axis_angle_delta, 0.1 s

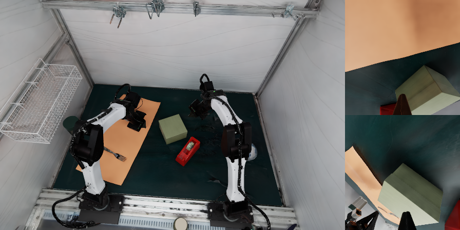R 461 -101 127, 12 52 -85, -55 -67 -49, 0. L 386 153 95, 13 -33 -93, 89 -38 26, 0. Camera -130 -40 977, 57 4 -82, 7 -100 0

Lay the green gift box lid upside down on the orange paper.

right position: -0.9 0.7 0.2; rotation: 0.52 0.84 0.15 3.6
left position: -1.9 -2.8 1.3; rotation: -0.42 0.83 0.36 18.1
